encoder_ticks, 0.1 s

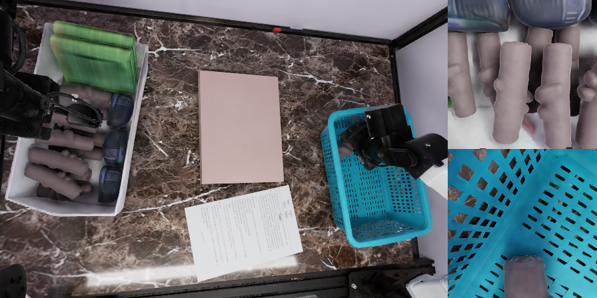R joints 22 113 82 -49 21 68, 401 -325 59, 26 -27 -92, -77 -64 -3, 76. L joints 3 123 123 -86 4 102, 424 416 150, 3 -7 -100, -99 14 -4, 51. Camera 289 202 702, 13 -22 -97, -2 -98 22
2296,3329,2977,1496,2282,2817,76,2085,3446,3444,1069,2095,3206,51

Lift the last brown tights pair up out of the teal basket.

2298,3350,2949,1544,2300,2798,76,2086,3429,3455,1058,2142,3204,50
